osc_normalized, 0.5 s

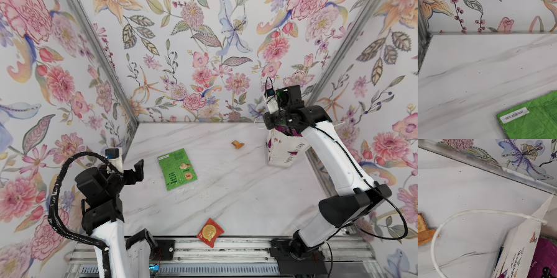R 449 -211 329, 74 -2 -67, 22 -94 27, 25. L 267 375 259, 94 0 -34, 0 -100 0, 94. Camera -61 59 799, 64 0 -77, 0 -100 0

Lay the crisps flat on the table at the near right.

[0.027, 0.298, -0.152, -0.139, -0.033, 0.217, 0.46, 0.000, 0.000, 0.000, 0.000, 0.000, 0.000, -1.00]
